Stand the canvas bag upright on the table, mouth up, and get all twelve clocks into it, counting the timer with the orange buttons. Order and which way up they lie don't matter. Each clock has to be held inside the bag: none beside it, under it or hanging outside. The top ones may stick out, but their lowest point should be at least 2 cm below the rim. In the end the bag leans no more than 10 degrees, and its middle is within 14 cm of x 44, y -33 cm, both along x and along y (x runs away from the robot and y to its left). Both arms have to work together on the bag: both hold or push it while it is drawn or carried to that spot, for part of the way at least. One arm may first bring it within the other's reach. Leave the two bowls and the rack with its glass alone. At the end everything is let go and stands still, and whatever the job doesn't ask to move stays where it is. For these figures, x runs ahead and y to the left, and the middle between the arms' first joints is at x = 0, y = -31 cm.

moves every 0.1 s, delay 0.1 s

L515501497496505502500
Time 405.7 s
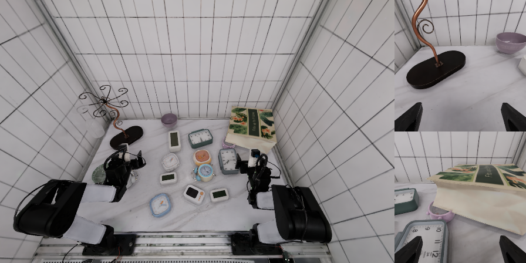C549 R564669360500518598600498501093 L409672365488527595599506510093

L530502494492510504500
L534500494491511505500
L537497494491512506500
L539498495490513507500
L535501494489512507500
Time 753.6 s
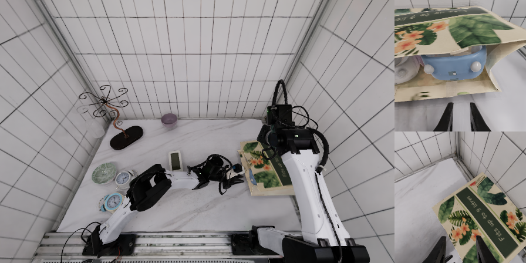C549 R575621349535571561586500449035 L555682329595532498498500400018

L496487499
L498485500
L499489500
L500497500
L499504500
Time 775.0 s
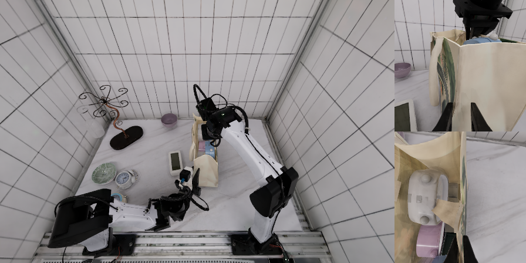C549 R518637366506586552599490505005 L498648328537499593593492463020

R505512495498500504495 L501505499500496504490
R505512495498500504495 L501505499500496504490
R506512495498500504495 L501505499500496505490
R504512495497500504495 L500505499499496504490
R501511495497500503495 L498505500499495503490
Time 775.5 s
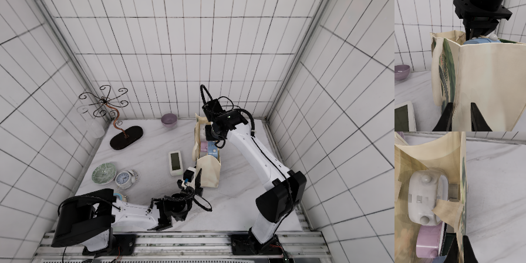C549 R521638366502585553600495505005 L500649328538500593593496462020

R499510495497500502495 L497505500499495502490
R499510495497500501495 L496504499499495502490
R499510495497500501495 L496504499499495502490
R499510495497500502495 L496505499499496502490
R500510495497500501495 L496504500499496502490
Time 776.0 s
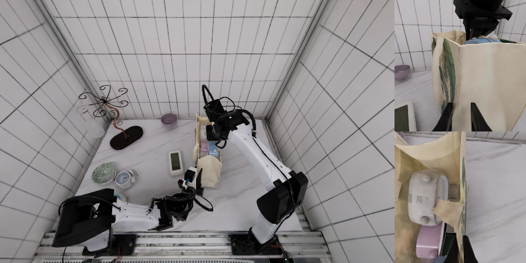C549 R521638366501585553600496505005 L501649328537500593593497463020

R499509496496500501495 L495504500499496501490
R499509496496500500495 L495504500499497501490
R500509496496501500495 L495504500499497501490
R500509496496501500495 L495503500
R500508496496501500495 L495503500
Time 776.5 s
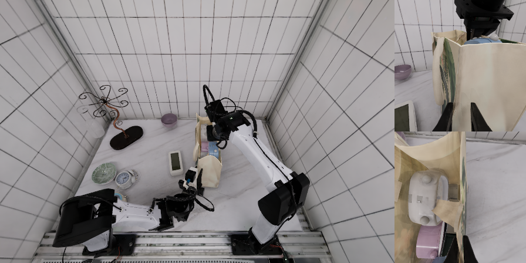C549 R522638366501585553600496505005 L501649328536501593593497464020

R500508496496501500495 L495503500
R500508496496501500495 L495503500
R500508497496500500495 L496503500
R500508497496500500495 L496503500
R500508497497500500495 L496503500
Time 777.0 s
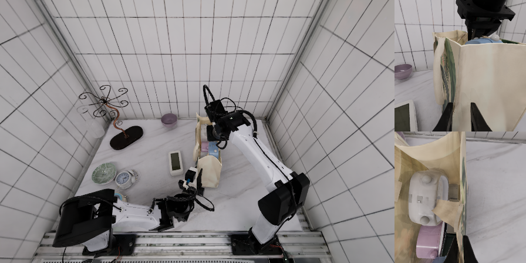C549 R522638366501585553600496504005 L500649328535501594594497465019

R499507497497499500495 L496503500
R499507497497499500495 L496503500
R499507497497499500495 L497503500
R499507497497499500495 L497503500
R499507497497499500495 L497503500
R499507497497499499495 L497503500
R499507497497499499495 L497503500
R499507497 L497503500
R500506498 L497503500
R500506498 L497503500
R500506498 L497503500
R500506498 L497503500
R499506498 L497503500
R499506498 L497503500
R499506498 L497503500
R499506498 L497503500
R499506498 L497503500
R499506499 L497503500
R499506498498500499529 L497503500500499501537
R499505499498500499529 L497503500500499501537
R501504499499499498521 L499502501500500501529
R503494505504499497500 L510492499501506497500
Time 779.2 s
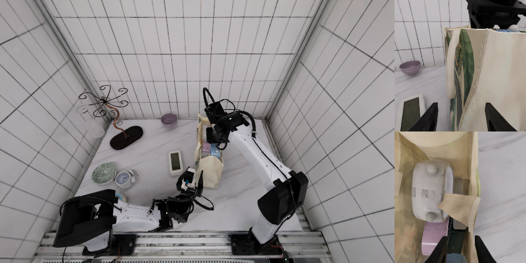C549 R520642364498588548600500503033 L496652328528503596596500472055

R505492504504499496500 L511491499502507497500
R505492504504499496500 L511491499502507497500
R504492503503499496500 L511492499501507497500
R504492503503499497500 L510492499501506497500
R503493503503499497500 L509492499501505497500
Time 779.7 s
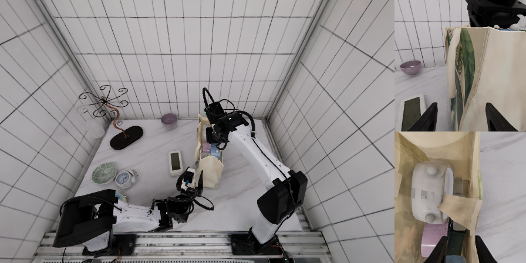C549 R521642364499587548600499504034 L497652329529503596596500471056

R502478503506500498500 L505492490501504497500
R500463503509500499500 L500493480501503497500
R498455504511500500500 L497493475501502497500
R495452500513501501507 L491493467
R493454493512503501507 L486489465501499496500
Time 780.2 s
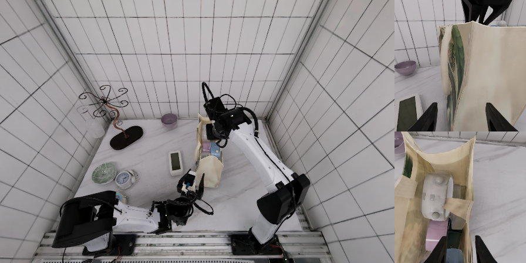C549 R521633364501584554600495506035 L498653325534504594594501466056

R494463492510503501500 L485487472501498495500
R490472483508506503519 L488488484501497495500
R489483477506509504519 L490490493501496496500
R487488472505510504510 L492492496500497497500
R493488480505509505500 L493493496500498497500
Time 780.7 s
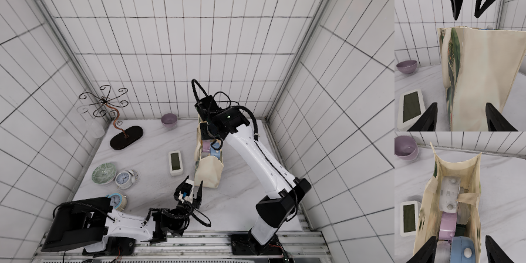C549 R515625358503580560599491506058 L496652318534502594594500466056

R498490485505510505520 L494493495500498497500
R499492488505510505520 L494493495500499497500
R497493487505509505510 L495494496
R496492487504508505500 L497496497
R499491490504508505500 L499498499
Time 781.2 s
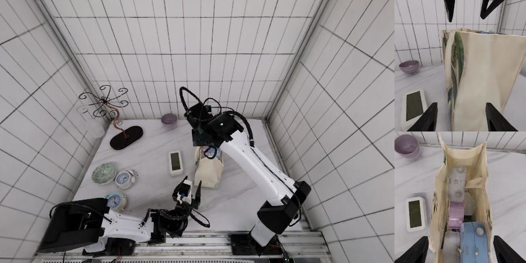C549 R510625351506579561600491501078 L495650317533502594594499467056

R500490492504508505500
R499490493505507505500
R498489493505506505500
R498489494505506506500
R500489496505506506500
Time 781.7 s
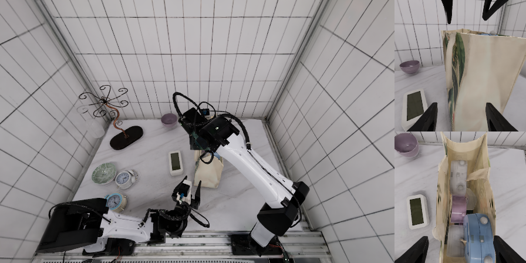C549 R509625348509579560600491497078 L495650317533501594594499467056

R502489498505505506500
R503489500504505505500
R503489500504504505500
R502489500504504505500
R501489501505504505500
